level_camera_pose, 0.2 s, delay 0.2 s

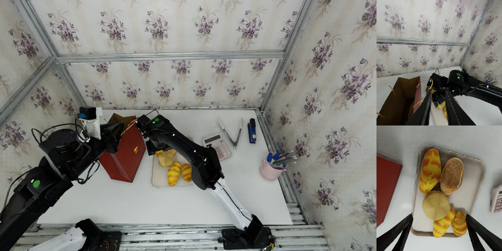R -120 750 503, 6 96 28, 96 -13 25, 95. L -228 446 392, 39 14 91, 92 -16 -36, 21. Camera 862, 0 75 66, 100 0 0
R470688376506596528596487525095 L443612348539514591592484464021

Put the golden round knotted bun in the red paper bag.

R471688376508596527596485524095 L443612348539514591592484464020
